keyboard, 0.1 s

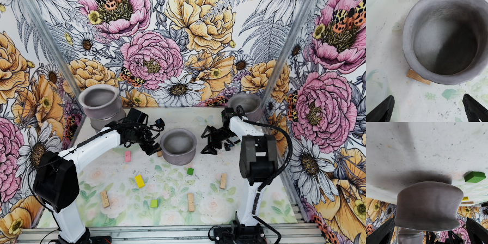R 106 756 519, -65 75 6, -8 0 -100, 93. L -131 717 504, 45 82 34, 54 5 -84, 93. Camera 862, 0 75 66, 100 0 0

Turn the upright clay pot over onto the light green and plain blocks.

L> a2 w3 k5 q6 l2
